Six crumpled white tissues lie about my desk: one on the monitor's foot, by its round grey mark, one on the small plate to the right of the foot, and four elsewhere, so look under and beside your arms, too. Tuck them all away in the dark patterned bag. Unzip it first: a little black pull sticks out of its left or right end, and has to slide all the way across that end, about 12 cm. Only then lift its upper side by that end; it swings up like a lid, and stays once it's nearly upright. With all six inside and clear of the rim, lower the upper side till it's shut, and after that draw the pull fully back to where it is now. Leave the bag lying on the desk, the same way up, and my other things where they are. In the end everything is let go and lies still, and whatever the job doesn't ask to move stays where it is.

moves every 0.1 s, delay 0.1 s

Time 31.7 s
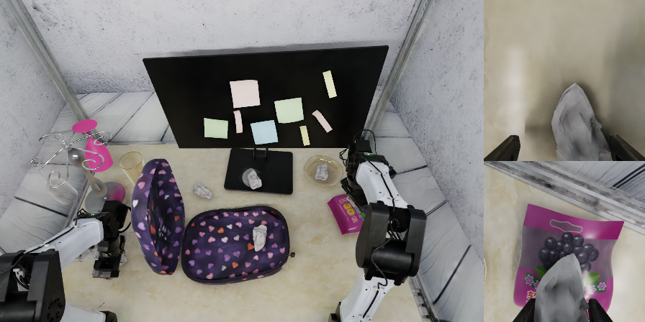C549 R591691375532593516540502408043 L395713330473596492491506599076

R420491486496468498500 L496504507502502502494
R420493487497467497500 L496502505501502502494
R422495486497466497500 L496501505501502502494
R423496486498466497500 L497501504501502502494
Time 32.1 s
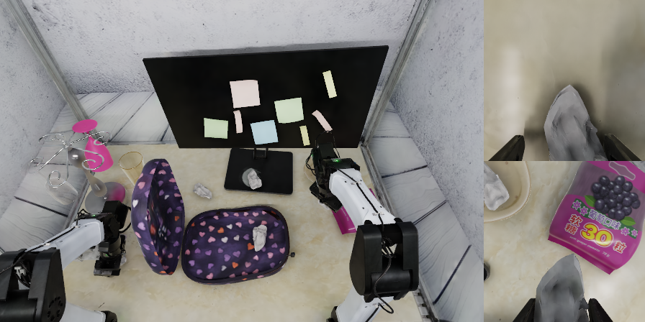C549 R564687371527593525567501426043 L394714331473596493491505599067

R423497486499466497500 L497501504501502502494
R422498486499466497500 L497501503500501502494
R422501486500466497500 L497500502500501502494
R421504486501466497500 L498500501500500502494
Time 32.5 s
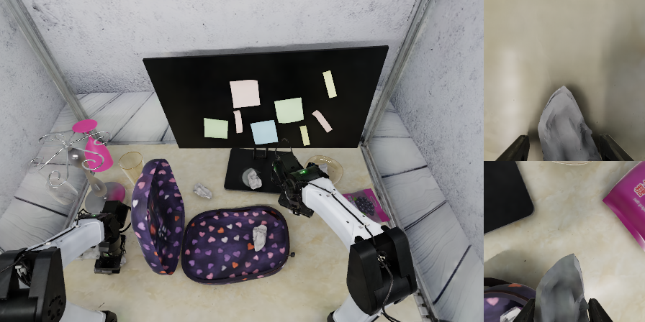C549 R541685367519593532587499451043 L394714332473596494492504600060

R421509487503466498500 L499499502501500501494
R421514488503466499500 L499499501501500501494
R421521489503466499500 L500499501500500500494
R419527490503466499500 L500499500500500500494
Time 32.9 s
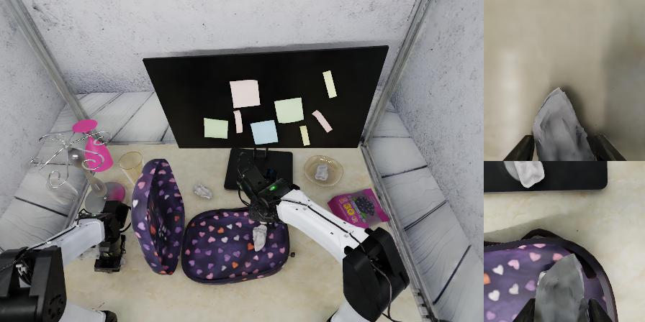C549 R513686359505591541599500488043 L394714332471595494492504600050

R418532491503465499500 L501499500500500500494
R417534491504465499500 L501499500500500500495
R421536494505467500500 L501499500500500500494
R423535496505468501500 L501499500500500500494
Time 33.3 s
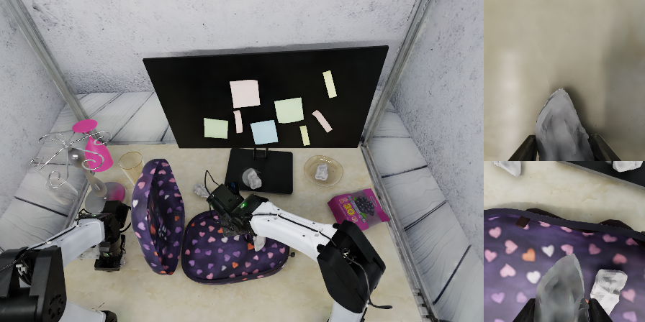C549 R490694354492590542598498521043 L393714332471595494492504600045

R435533499505474502500 L501499500500500500495
R444529502505478503500 L500499500500500500495
R459523504504485504500 L500499500500500500507
R471519504503490503500
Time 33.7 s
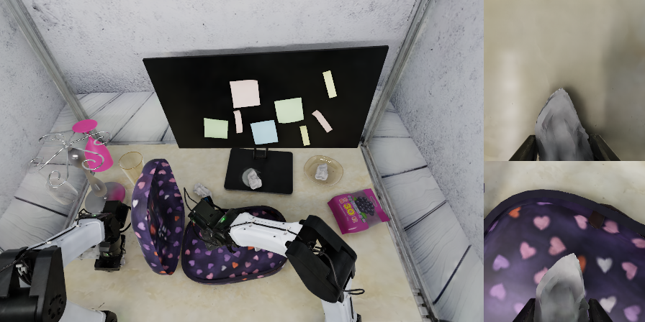C549 R474705351483590541590497543043 L393714332471595494492504600044

R479514504503493503523
R484512501502495501523
R488512499501495500514
R491514497500496499500
